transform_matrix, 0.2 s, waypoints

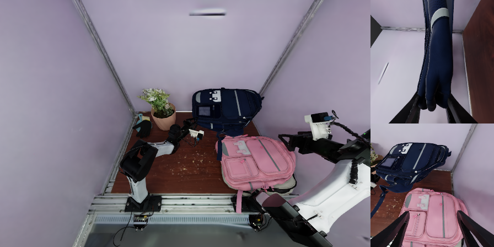R 216 -393 391, 85 12 -52, 14 -99 1, 86. L 432 -9 245, 68 -73 12, 6 -11 -99, 35. Camera -51 61 790, 64 1 -77, 0 -100 -1
right matrix: 0.513 0.141 0.847 0.216 0.079 -0.990 0.117 -0.393 0.855 0.007 -0.519 0.391; gripper: 0.086
left matrix: -0.734 0.060 0.676 0.432 -0.678 -0.110 -0.726 -0.009 0.031 -0.992 0.121 0.245; gripper: 0.035

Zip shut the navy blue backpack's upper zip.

right matrix: 0.536 0.124 0.835 0.215 0.052 -0.992 0.114 -0.397 0.843 -0.018 -0.538 0.386
left matrix: -0.649 0.192 0.737 0.377 -0.761 -0.166 -0.627 -0.015 0.002 -0.967 0.254 0.298; gripper: 0.000
